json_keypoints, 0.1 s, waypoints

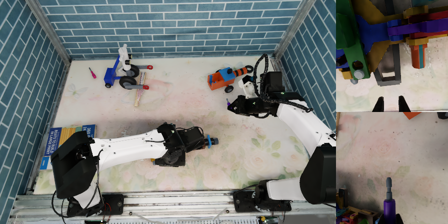R 329 -221 134, 41 49 -77, 10 -86 -50, 11. L 141 29 73, 13 2 -99, -6 -100 -3, 18. Camera -100 31 833, 51 0 -86, -2 -100 -1
{"right": {"points": [280.0, -279.6, 226.6, 327.2, -207.3, 141.9, 330.2, -233.9, 126.5]}, "left": {"points": [126.4, 26.3, 191.8, 140.4, 10.1, 72.2, 142.5, 48.3, 73.4]}}

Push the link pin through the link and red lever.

{"right": {"points": [279.3, -278.5, 229.0, 328.8, -210.7, 142.7, 331.0, -227.9, 132.7]}, "left": {"points": [120.9, 34.5, 189.8, 142.8, 15.5, 71.8, 140.3, 53.3, 71.4]}}
